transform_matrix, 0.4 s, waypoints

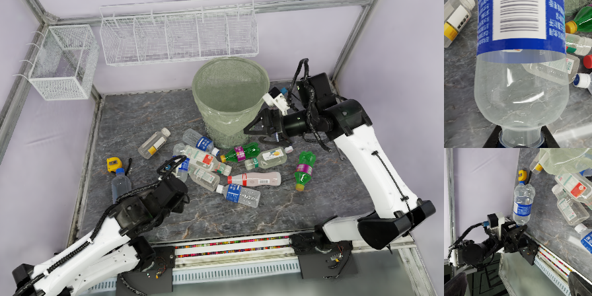R 244 -79 356, 11 85 -51, 16 -53 -84, 93. L 178 174 167, 61 -15 -78, -25 -97 -1, 28. Camera -110 32 940, 48 -2 -87, -9 -100 -2
right matrix: 0.981 0.157 0.114 0.244 -0.015 -0.525 0.851 -0.079 0.193 -0.837 -0.513 0.356; gripper: 0.093
left matrix: 0.750 -0.249 0.612 0.178 -0.203 -0.968 -0.146 0.174 0.629 -0.014 -0.777 0.167; gripper: 0.028

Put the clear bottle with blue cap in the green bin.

right matrix: 0.981 0.156 0.112 0.244 -0.015 -0.524 0.852 -0.079 0.191 -0.838 -0.512 0.356
left matrix: 0.471 -0.505 0.724 0.189 -0.384 -0.856 -0.347 0.097 0.794 -0.114 -0.597 0.234; gripper: 0.000
